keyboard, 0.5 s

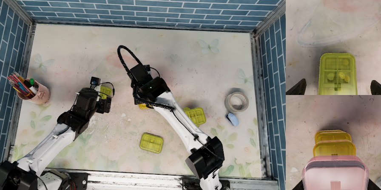R 22 840 194, -2 99 16, 99 0 11, 71. L -191 880 205, 15 78 61, 97 0 -24, 88. Camera 948, 0 97 23, 100 0 0

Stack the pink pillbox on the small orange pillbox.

R> a1 f7 x4
